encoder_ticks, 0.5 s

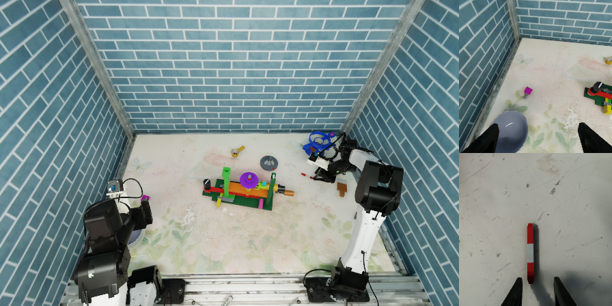R joints -16 130 96 -48 -29 -76, 461 -354 24, 25 44 -86, 88 -47 1, 32. L joints 13 28 54 -57 2 1, 185 343 292, 84 16 -52, 19 -98 0, 83. Camera -126 62 903, 64 -1 -77, -1 -100 1
1861,3529,3136,1507,1715,1180,32,2195,2369,2662,1399,2066,2059,83

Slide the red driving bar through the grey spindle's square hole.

1870,3532,3124,1510,1721,1190,32,2195,2369,2662,1399,2066,2059,82
